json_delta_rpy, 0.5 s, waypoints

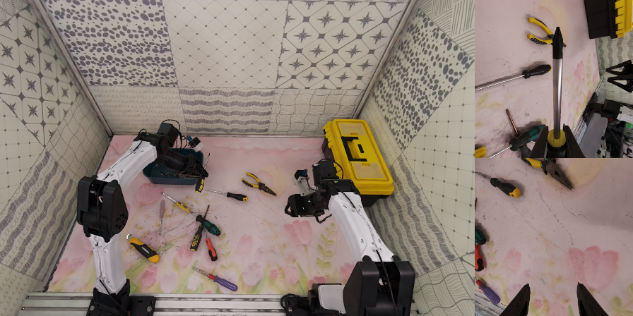R 270 -242 141, 23 34 -91, 17 -94 -30, 50. L 394 72 166, -5 -78 -62, -32 -58 75, 16. Camera -119 -42 902, 63 -1 -78, 0 -100 1

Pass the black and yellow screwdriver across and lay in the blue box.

{"right": {"position": {"x": -12.3, "y": -53.7, "z": -27.8}, "rotation": {"roll": -18.4, "pitch": 0.4, "yaw": 4.7}}, "left": {"position": {"x": 42.7, "y": 107.5, "z": -6.9}, "rotation": {"roll": 44.0, "pitch": -14.0, "yaw": -47.2}, "grip": 0.00}}
